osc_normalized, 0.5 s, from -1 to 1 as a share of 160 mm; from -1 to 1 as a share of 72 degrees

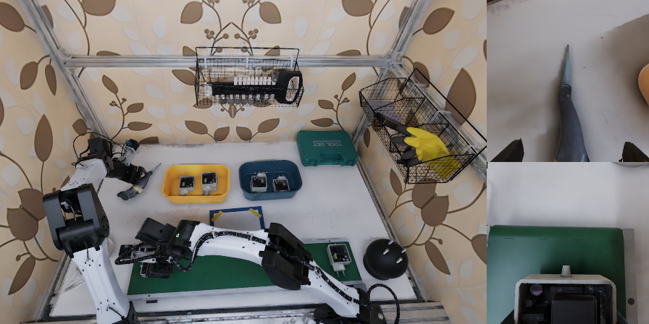R 183 263 72, 2 53 -85, 100 -2 1, 59. L 539 371 90, 53 -30 -79, -48 -88 1, 75. Camera -107 30 867, 65 -7 -76, -9 -100 2

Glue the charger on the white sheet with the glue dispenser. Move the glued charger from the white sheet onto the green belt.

[0.000, -0.001, -0.026, -0.004, 0.002, 0.000, -0.78, 0.000, 0.000, 0.000, 0.000, 0.000, 0.000, -0.59]
